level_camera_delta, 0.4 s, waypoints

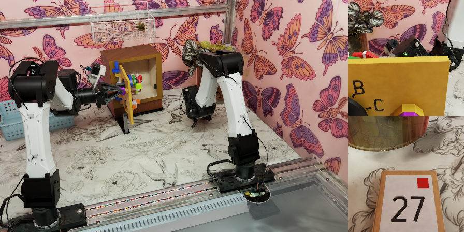R 142 690 1225, 37 42 83, 91 2 -42, 47. L -202 501 1033, 95 -1 32, 32 4 -95, 9. Camera 715, 0 51 86, 100 0 0

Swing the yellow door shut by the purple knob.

R495483484496489499457 L528502510498476499491
